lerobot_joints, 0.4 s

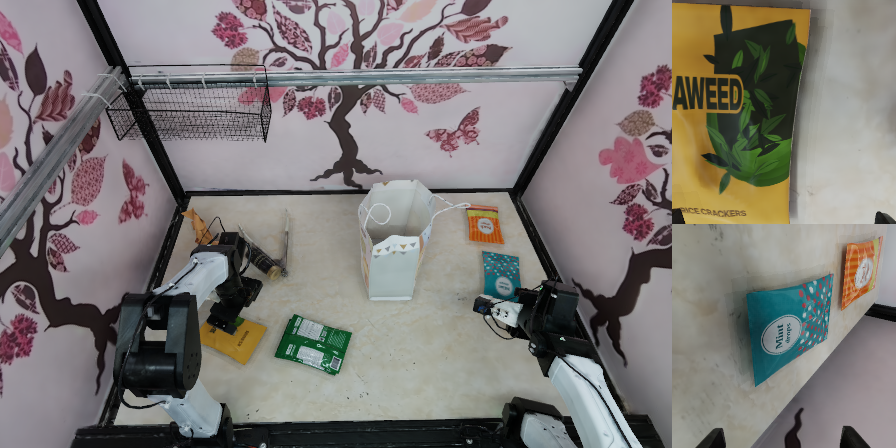R joints -14 48 24 -17 1 -90, 263 -375 113, 72 -20 -66, 64 -17 75, 59. L joints -3 96 61 -56 1 -69, 281 294 55, -1 0 -100, 92 -40 -1, 93. Camera -129 63 884, 64 -1 -76, -2 -100 0
{"right_j1.pos": -13.7, "right_j2.pos": 47.8, "right_j3.pos": 23.6, "right_j4.pos": -17.2, "right_j5.pos": 0.7, "right_j6.pos": -89.8, "right_grip.pos": 63, "left_j1.pos": -3.0, "left_j2.pos": 96.1, "left_j3.pos": 61.3, "left_j4.pos": -55.6, "left_j5.pos": 0.6, "left_j6.pos": -68.5, "left_grip.pos": 100}

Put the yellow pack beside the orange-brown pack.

{"right_j1.pos": -13.7, "right_j2.pos": 47.8, "right_j3.pos": 23.6, "right_j4.pos": -17.2, "right_j5.pos": 0.7, "right_j6.pos": -89.8, "right_grip.pos": 64, "left_j1.pos": 1.4, "left_j2.pos": 92.5, "left_j3.pos": 57.5, "left_j4.pos": -55.5, "left_j5.pos": 0.6, "left_j6.pos": -62.5, "left_grip.pos": 100}
